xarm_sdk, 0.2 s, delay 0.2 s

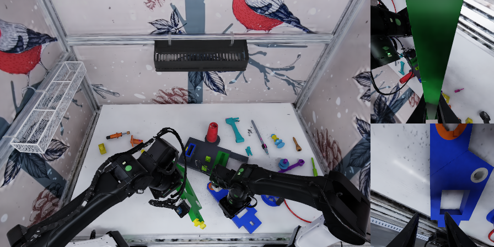R 142 -102 52, -8 1 -100, 57 -82 -6, 47. L 173 97 225, 25 -43 -87, -45 75 -49, 16. Camera -126 71 876, 65 0 -76, -1 -100 0
right.set_servo_cartesian([141.7, -102.0, 52.0, -176.7, 3.2, 35.1])
right.set_gripper_position(433)
left.set_servo_cartesian([172.7, 96.8, 224.8, -150.5, -0.3, -149.4])
left.set_gripper_position(146)

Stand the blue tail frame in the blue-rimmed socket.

right.set_servo_cartesian([148.1, -104.5, 49.9, -179.4, 0.3, 34.5])
right.set_gripper_position(441)
left.set_servo_cartesian([172.5, 97.0, 224.7, -150.5, -0.3, -149.4])
left.set_gripper_position(0)
